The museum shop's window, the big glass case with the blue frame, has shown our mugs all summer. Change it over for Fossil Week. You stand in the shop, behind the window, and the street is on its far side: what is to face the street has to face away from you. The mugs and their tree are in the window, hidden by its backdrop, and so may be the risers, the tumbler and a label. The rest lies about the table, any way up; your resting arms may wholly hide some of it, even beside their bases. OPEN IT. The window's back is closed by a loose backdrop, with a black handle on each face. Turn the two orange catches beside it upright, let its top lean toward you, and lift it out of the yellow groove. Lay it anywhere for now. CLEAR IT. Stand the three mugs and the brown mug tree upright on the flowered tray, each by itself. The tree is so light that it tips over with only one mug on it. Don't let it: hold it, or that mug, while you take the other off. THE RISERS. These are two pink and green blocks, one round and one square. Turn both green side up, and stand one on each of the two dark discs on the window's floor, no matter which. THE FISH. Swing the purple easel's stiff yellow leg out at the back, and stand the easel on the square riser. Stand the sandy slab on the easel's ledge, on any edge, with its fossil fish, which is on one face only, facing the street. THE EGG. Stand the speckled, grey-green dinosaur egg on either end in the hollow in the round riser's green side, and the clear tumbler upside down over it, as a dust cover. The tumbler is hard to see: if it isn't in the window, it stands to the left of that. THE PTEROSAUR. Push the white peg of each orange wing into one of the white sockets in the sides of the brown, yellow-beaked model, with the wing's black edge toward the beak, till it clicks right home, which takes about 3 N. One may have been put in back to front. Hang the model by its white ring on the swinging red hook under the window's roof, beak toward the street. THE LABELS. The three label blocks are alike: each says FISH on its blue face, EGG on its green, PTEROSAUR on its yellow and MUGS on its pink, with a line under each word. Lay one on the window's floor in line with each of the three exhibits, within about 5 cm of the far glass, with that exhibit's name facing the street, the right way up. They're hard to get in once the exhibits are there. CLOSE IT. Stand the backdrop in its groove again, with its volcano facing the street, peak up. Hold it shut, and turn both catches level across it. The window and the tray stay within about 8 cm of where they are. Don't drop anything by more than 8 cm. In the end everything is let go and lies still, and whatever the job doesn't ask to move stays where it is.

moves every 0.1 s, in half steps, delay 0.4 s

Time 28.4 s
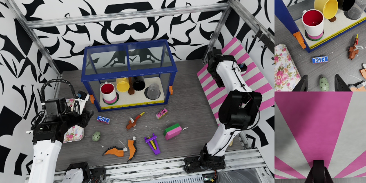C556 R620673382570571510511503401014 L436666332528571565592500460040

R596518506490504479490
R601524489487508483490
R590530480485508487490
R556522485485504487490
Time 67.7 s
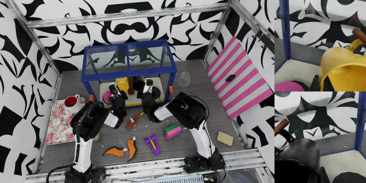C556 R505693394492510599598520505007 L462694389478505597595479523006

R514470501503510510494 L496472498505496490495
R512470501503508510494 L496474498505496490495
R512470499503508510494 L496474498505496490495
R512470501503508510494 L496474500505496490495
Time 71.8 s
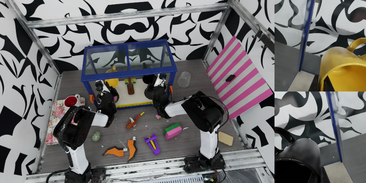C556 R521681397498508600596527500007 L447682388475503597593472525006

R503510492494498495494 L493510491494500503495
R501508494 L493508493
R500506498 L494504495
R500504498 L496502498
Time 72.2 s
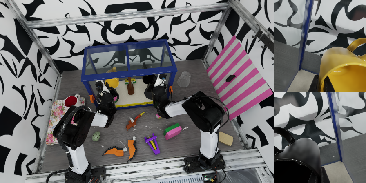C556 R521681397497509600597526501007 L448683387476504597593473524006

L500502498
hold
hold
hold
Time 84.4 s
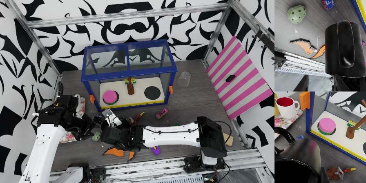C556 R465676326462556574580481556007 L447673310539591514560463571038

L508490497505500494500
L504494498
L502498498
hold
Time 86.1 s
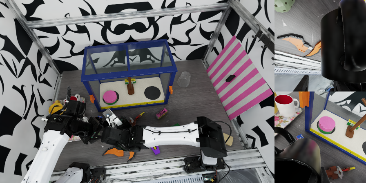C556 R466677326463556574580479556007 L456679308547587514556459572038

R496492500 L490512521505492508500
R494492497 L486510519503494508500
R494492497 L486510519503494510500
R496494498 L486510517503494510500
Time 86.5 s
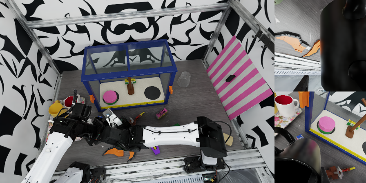C556 R466677326463556574580479556007 L459682308549586515555457572038

R496494498 L486510517503494510500
R496494498 L486510517505494510500
R496494498 L486508517505494508500
R496494498 L487508515505496508500
R494494495 L487508513503496508500
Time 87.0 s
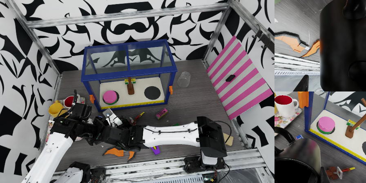C556 R466677326463556574580479556007 L459682308549586515554457572038

R494494495 L487508511503496508500
R494494495 L487506509503496506500
R494494495 L487506509503496506500
R494494495 L487506509503496506500
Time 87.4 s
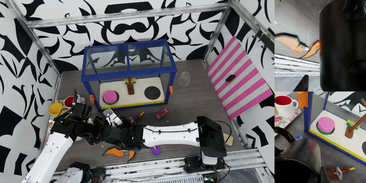C556 R466677327463556574581480556007 L459682309548586516554456572038

R496496496 L487506509503496506500
R496496496 L487506509503496506500
R496498496 L487508509501496506500
R496498496 L487506509501496506500
R496498496 L487506509501496506500
R496498496 L487508509501496506500
R496498496 L487508509501496506500
R496498496 L487506509501496506500
R496498496 L487506509501496506500
R496498496 L487508509501496506500
R496498496 L487506509501496506500
R498498498 L487506509501496506500
R498500498 L487506509501496508500
L487506509501496506462
L487506509501496506462
L482512504499494510483
L487508509503496508493
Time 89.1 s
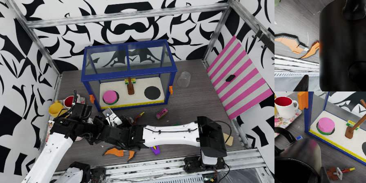C556 R466676326463556574581480556007 L459682309548586517554456572038

L487508509503496508493
L487508509503496508493
L487508509503496508493
L487508509503496508493
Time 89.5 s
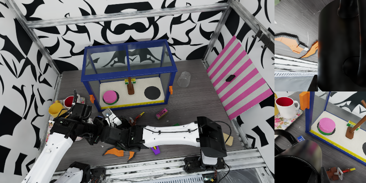C556 R465676326462556574580480556008 L459682309548586517554456572008

L487508509503496508493
L487508509503496508493
L487508509503496508493
L487508509503496508493
L487508509503496508493
L487508509503496508493
L487508509503496508493
L487508509503496508493
L487508509503496508493
L487508509503496508493
L487508509503496508493
R502502500500500500527 L494504505502498504493
R502502500500500500527 L500502500500500500493
R511500493501500494520 L504498498
R531532493500502476500 L518480496505506488493
R544550482499502464500 L524468498509508485493
R553548470499502462500 L524466498508510483493
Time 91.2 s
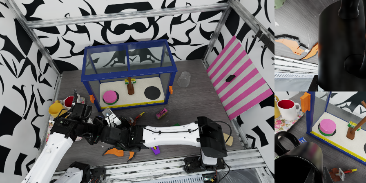C556 R463670325456551574582489557033 L456686310542590516554462575008

R556542475501502460500 L526466496508510483493
R557542487503504460500 L528466496508510481493
R574548502496498451500 L528466496508510483493
R589554510487488445500 L524470498508510483493
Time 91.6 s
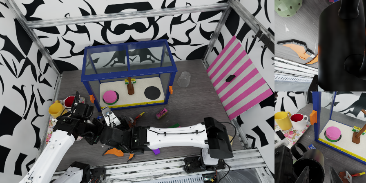C556 R462665320451549572581495558034 L455687310539591515554465577008

R627548519477478440500 L507472513502490482493
R655548523469472437500 L488478527494472481493
R681570548466480433500 L454482546484442479493
R685594560462484430500 L431486560476420474493
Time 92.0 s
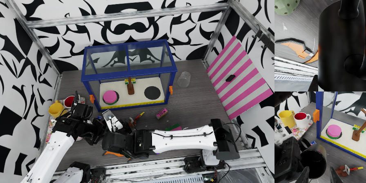C556 R466661315450552569579496561034 L457685310542589516553461575008

R685618564458492430500 L410488566469406467493
R686628556454494434500 L404488566467402459493
R683622546453498442500 L396490567468402451493
R683612540452502452500 L392492569473402443493
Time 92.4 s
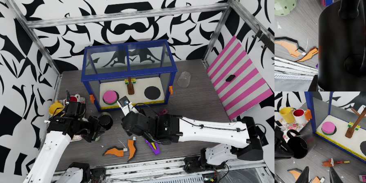C556 R487651325448561560576501565034 L450682316546585525530459586008

R666602529455508460500 L386494566479406438493
R651600519457510464500 L384494566486410435493
R616598500459506466500 L393496555493422437493
R591596488461502468500 L402500548497432440493
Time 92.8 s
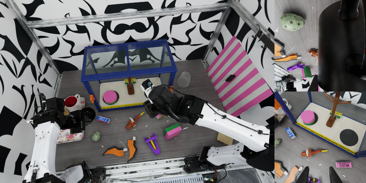C556 R512655341458572555581502558034 L430680328544582538472473592008

R561594473462496471500 L439530531500454454493
R545590468464494471500 L468558521501472464493
R535588465466492471500 L501570510500488474493
R535586467466494471500 L520572502496496476493
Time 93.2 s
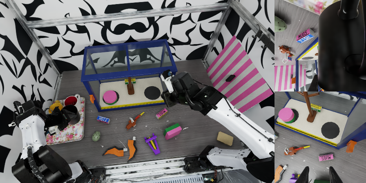C556 R529656349466576556587504549034 L409682336542573554429490569008

R535586469468494471500 L522548500496500480493
R535586469468496471500 L518524500499500484493
R533578471470496473500 L516512499499498486493
R524560474474496480500 L520510496499498484493
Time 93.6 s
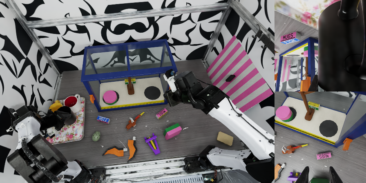C556 R531656349465576554587504550034 L403690339542569559421497561008

R520538478481498486500 L523512492498500482493
R514522481487500491500 L525512490496500482493
R509512485493500493500 L523510492495500484493
R505508492 L517508493495498488493
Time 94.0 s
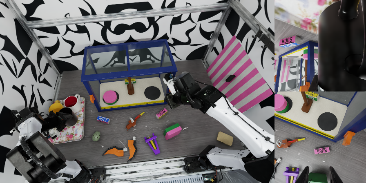C556 R533664347471583547586501551034 L402692340541569560421495561008

R502502496 L510504495497498492493
R500500500 L506502497
hold
hold
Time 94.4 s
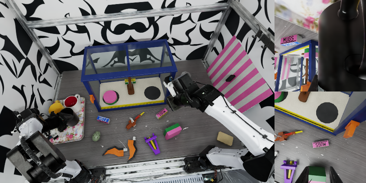C556 R535667345474587542586501551034 L404693339545566560420499561008

hold
hold
hold
hold
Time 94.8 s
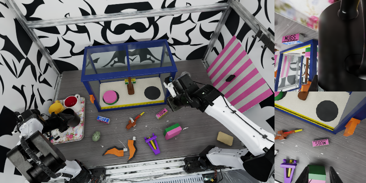C556 R536667344474587542586501551034 L405693339546566559420502560008

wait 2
L500508500
L500514498500500504493
L498522498498498504493
L496528500499496508493
L492524501499496508493
L490520503499496510493
L486512505499496510493
L488510501499496510493
L490510499497498508493
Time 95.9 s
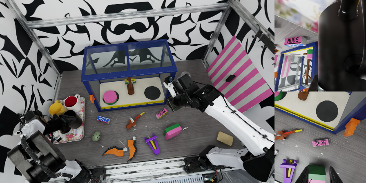C556 R535667345474587542586501551034 L407697337547566559420504560008

L490510497497498508493
L490510497497498508493
L490510497497498508493
L490510497495498508493
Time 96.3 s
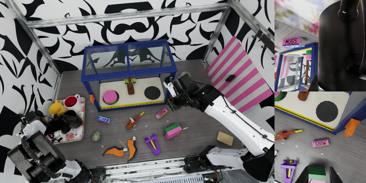C556 R535667345474587542586501551034 L406697338546565560419502559008

L492510497495498508493
L492508497495498506493
L492508497496498504493
L494506495
L496506496
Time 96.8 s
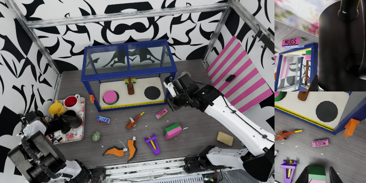C556 R535667345474587542586501551034 L406697338545566560419501559008

L498506496
L498504498
L498504498
L498504498
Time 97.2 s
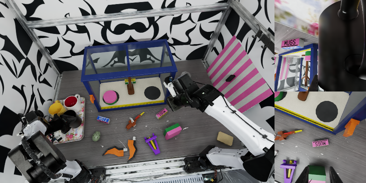C556 R535667345474587542586501551034 L406697339544567560419500559008

L498504498
L498504498
L498504498
L498504498
L498504500
L498504500
L498504500
L498504498498500502521
L498504498498500502521
L498502500500500500516
L508496501
L508494501503502494500
L508496501503502494500
L506476478501502492500
L504458456497504490500
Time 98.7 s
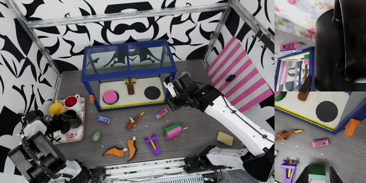C556 R535667345474587542586501551034 L405699338541569559419498559027

L485436442497502488500
L469420441501500490500
L486422455501510508500
L513432469502524524500
L545454488500542546500
L556468503500552566500
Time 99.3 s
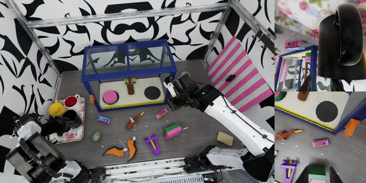C556 R535667345474587542586501551034 L399693332542570558417502556027

L563476519507558583506
L560482529514560590506
L561488533522564590507
L559486541528566589500
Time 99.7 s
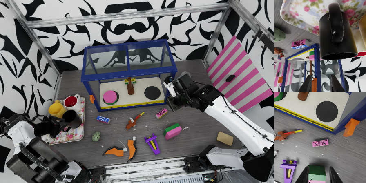C556 R535667345474587542586501551034 L404686329538577551429489569027

L558486543535572585506
L558482547539576584500
L560482547541580582506
L564480550543584580500
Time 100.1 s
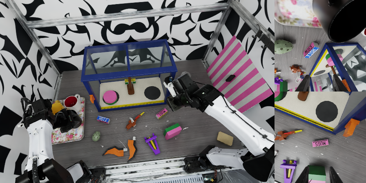C556 R535667345474587542586501551034 L419685332522587544471463588036

L566478554545584580506
L565476558547584578500
L570468568553580581506
L574466577557578581500
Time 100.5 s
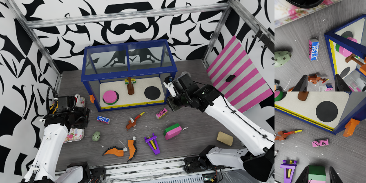C556 R535667345474587542586501551034 L434687336512587548528450582043

L586458596565568584505
L593448610573562585500
L605440632582542575500
L610436642587524566500
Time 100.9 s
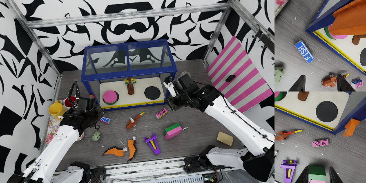C556 R535667345474587542586501551034 L448688341507580559578459547049

L610452644586502546500
L610456644588488528500
L597470633582480509500
L586482616575476496500
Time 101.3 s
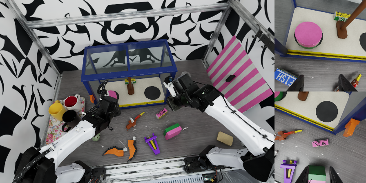C556 R535667345474587542586501551034 L465691355500564577599489510052

L551484611557480491500
L522484612541484488500
L503464601531490487500
L492456588525492488500
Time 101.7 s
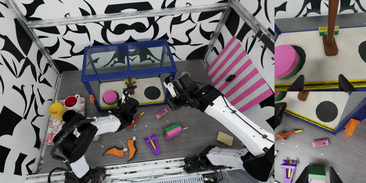C556 R535667345474587542586501551034 L480702373488541590599507510052

L499458554519498490500
L509464531515502493500
L515472515511504493500
L515472513511504493500
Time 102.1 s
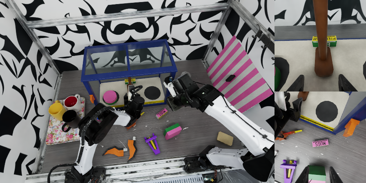C556 R535667345474587542586501551034 L482706387482530594598504517052

L517472514511504493500
L517472514511504493500
L515476513508504495500
L509484509506502497500
